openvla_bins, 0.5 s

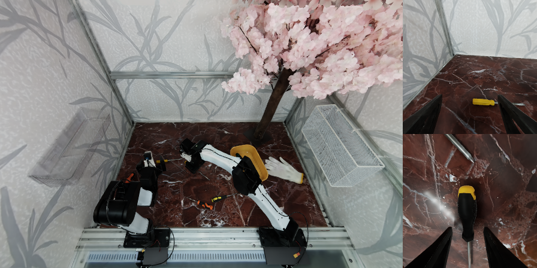R -41 201 975, -12 53 84, 64 -60 48, 53. L -273 140 906, -22 -59 77, 97 -15 17, 95. Camera 900, 0 -64 -77

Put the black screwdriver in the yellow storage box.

128 128 128 128 129 127 144 128 128 128 128 128 128 255
